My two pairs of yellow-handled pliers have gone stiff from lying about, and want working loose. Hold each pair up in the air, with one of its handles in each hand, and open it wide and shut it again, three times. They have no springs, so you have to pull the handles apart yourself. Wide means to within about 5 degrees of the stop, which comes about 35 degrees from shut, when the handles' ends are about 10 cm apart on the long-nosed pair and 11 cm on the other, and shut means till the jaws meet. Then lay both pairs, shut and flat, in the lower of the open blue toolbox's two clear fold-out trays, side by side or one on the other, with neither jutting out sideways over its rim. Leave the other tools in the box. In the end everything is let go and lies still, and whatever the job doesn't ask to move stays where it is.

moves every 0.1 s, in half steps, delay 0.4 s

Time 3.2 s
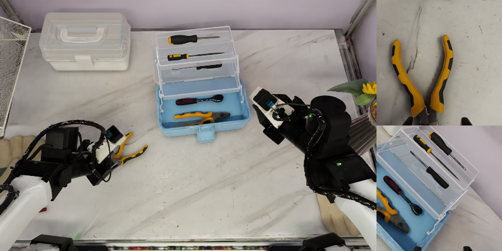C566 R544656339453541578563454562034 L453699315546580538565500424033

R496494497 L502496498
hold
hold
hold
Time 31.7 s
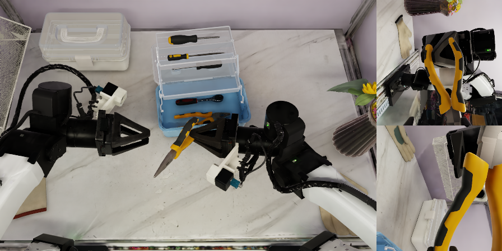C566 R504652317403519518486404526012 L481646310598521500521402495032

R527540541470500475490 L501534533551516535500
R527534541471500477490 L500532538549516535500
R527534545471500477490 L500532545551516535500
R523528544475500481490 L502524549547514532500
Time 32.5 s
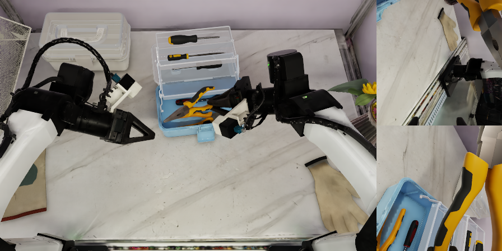C566 R516661341417553519466426557012 L482658315585552494546420461026

R525538541465502478490 L505530564551516535495
R519528534470500483490 L506522560548514530500
R523534532467502480490 L507524564549516533500
R524538526461504477490 L507528566553516535500
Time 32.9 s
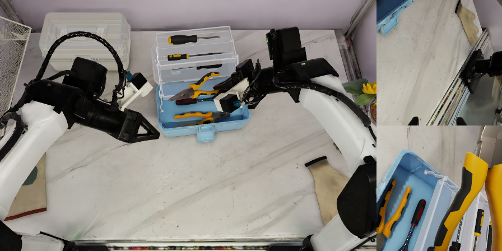C566 R520664351424562517462435566012 L483662318578562494551430451023

R520538536459506477490 L512528571556520538500
R520544528459506477490 L512526571556520538500
R520544503461504481490 L506516570551514531500
R514532480467502488490 L506512572554514529500
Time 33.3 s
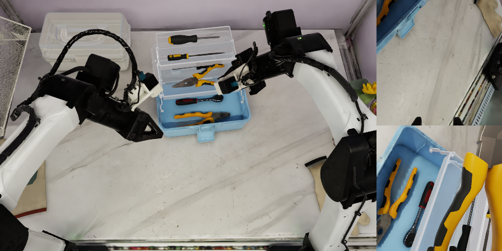C566 R523667363433573512458449575012 L485668321567574495556446437021

R508520467474500496490 L506510572552514529500
R503510470482498501490 L511506569550514527500
R498506477487496504490 L511504567545512522500
R497504481489496504490 L509502564542510517500
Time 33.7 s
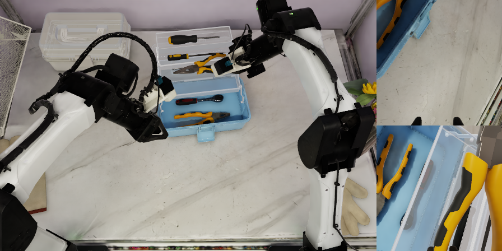C566 R525672369441580507457461581012 L486673323556583498556460427021

R497504483489496504490 L509500564540508515500
R496504487491496505490 L514498563540508515500
R495502493495496505490 L516496564538508513500
R493504495497496506490 L514494561537508510500
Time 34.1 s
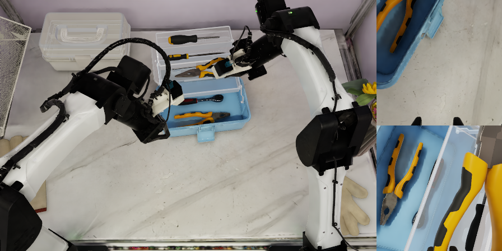C566 R526673367443582504456466583012 L487677325546589503554475420021

R492502497497498506490 L512488561533504508500
R494500499 L511484557532504503500
R496502499 L511482553530502503500
L512482551528502501500
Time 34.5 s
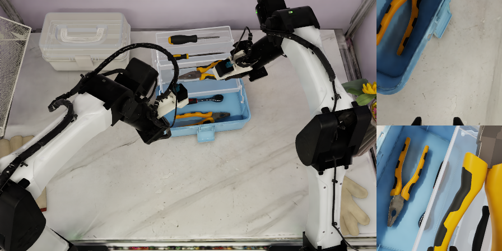C566 R526673366442581501456467584012 L488679327541591506553482417021

L510482548528502501500
L510482548526502500500
L511482542524502500500
L510484534518502499500
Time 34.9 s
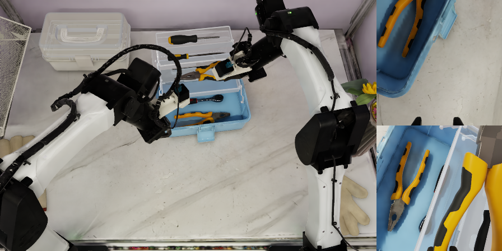C566 R526674365441580500456468584012 L487680328540591507553484416021

L506490521511500498500
L504496511
L501500504
hold
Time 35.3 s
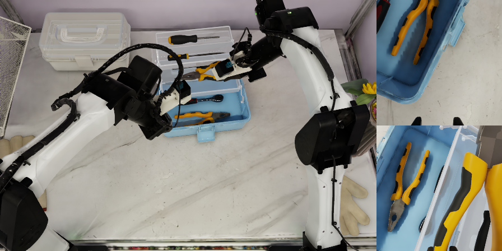C566 R526674365441580500456468584012 L489678333540590516552493415021

hold
hold
hold
R493502517506508491490
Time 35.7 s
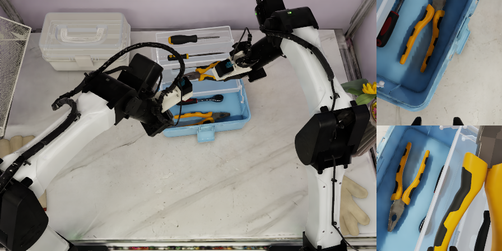C566 R526674365441580500456468584012 L489677334540590518552494415021

R486506532509516483490
R493518539508526475490
R496534538505532470490
R502544527499536467490
R508546522500538465490
R511554516501534470490
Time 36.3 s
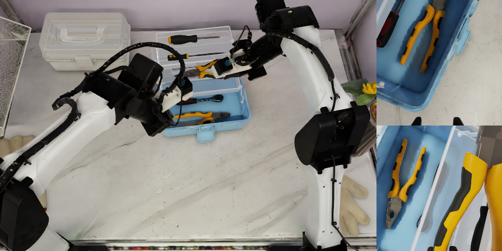C566 R525673369445583506460467586012 L489677334540590518552494414021

R510556514502528474490
R508548514507520483490
R505524517514512490490
R503504519515508494490
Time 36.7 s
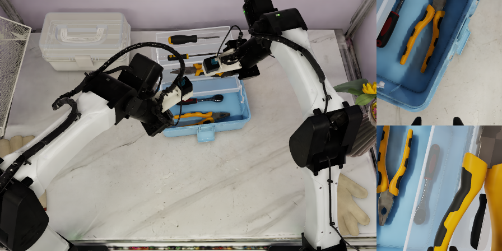C566 R525682370458590510469476592012 L489677334540590518552494414021

R499490518517506495490
R497484516517504497490
R498488510515504496490
R503490509511504496490
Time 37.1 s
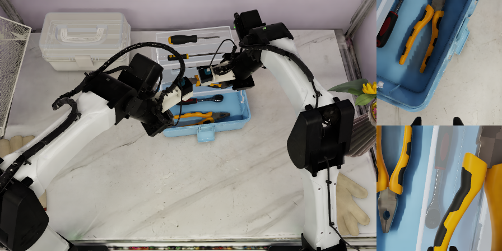C566 R526692369463593509472480594012 L489677334540590517551494414021

R507488509511504496490
R510492510507504495490
R515496507505506493490
R517498507505506493490
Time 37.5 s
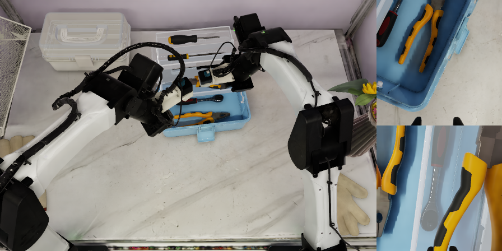C566 R526693371463592512473477594012 L489677334540590517551494414021

R515498507505506493490
R513498506505504493490
R513496506505504493490
R513496506505504493490
R513496506505504493490
R513496506505504493490
R513498504505504495490
R511498504503504494490
R508498501
R506498501
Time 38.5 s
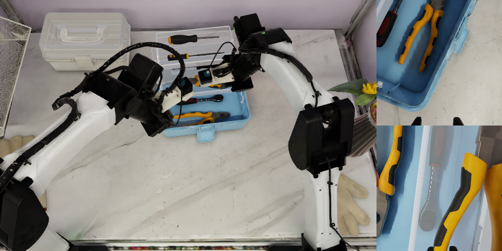C566 R526693371463592512473477594012 L489677334540590517551494414021

R504496501
hold
hold
hold
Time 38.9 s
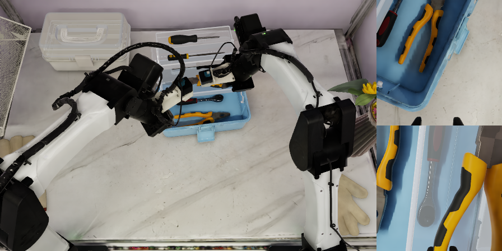C566 R527693372466593514474476594012 L489677334540590517551494414021

R500500502496506499490
R499502504492512501490
R498504510490516500490
R492512511487518502490
R492526509483520503490
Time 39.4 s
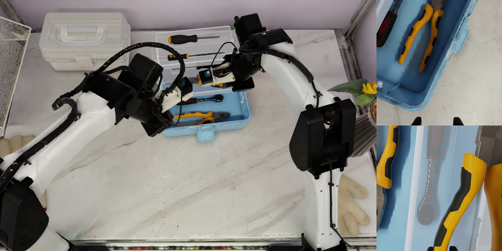C566 R528693372467593515475476594012 L489677334540590517551494414021

R493538505479520503490
R492534501483514503490
R490526500489508504490
R488522498493502503514
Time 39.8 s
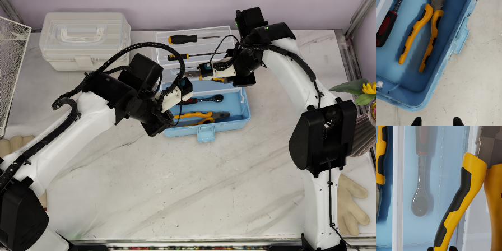C566 R529690374469594516485479596012 L489677334540590517551494414021

R488520500495500503509
R488520500495498503507
R488520500
R488520500
